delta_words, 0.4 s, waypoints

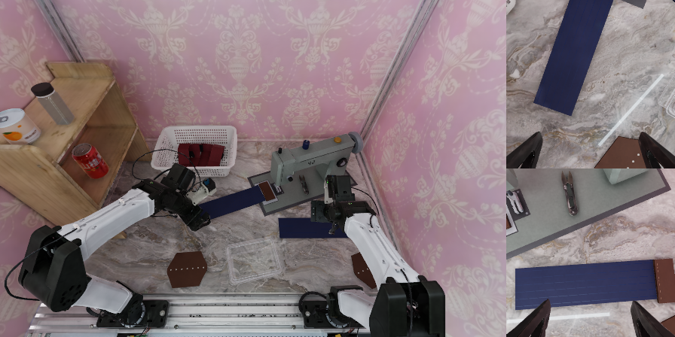R 250 737 413, 6 87 50, 100 -3 -7, 80. L -185 735 409, 31 91 26, 66 -1 -75, 95. Camera 867, 0 77 63, 100 0 0

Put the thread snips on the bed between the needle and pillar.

R left 8 up 10 near 9 tipnear 1 ccw 3 tipleft 2 open 1 L right 0 tipaway 0 open 1
